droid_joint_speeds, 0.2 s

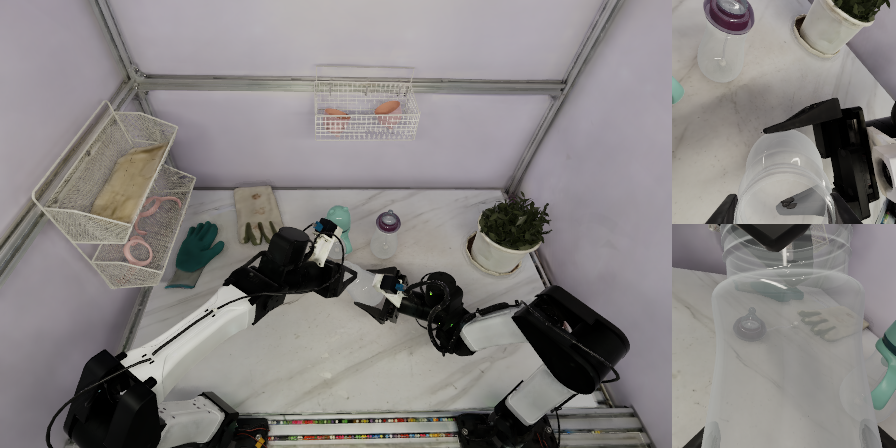R joints 33 93 24 58 -29 -23, 282 -14 130, 44 88 -18, 87 -38 30, 78. L joints -34 71 52 -16 22 -15, 276 41 212, 42 -73 -54, -62 -66 42, 48. Camera -143 82 870, 65 -3 -76, -2 -100 2

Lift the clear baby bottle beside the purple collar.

[0.01, -0.01, 0.00, -0.01, 0.01, 0.00, 0.60, 0.00, 0.00, 0.00, 0.00, 0.00, 0.00, 0.54]
